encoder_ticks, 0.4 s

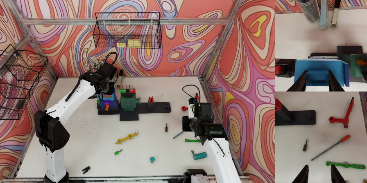R joints -1 53 51 -50 0 -1, 256 -309 183, 61 0 -79, -1 -100 -1, 38. L joints -30 114 114 -63 -23 -23, 447 123 211, 56 12 -82, 2 -99 -13, 36. Camera -129 -56 880, 64 0 -77, -1 -100 0
2041,2649,2624,1476,2043,2040,38,1704,3344,3347,1336,1792,1785,36

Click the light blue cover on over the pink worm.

2041,2649,2624,1476,2043,2040,38,1722,3328,3305,1379,1848,1767,23
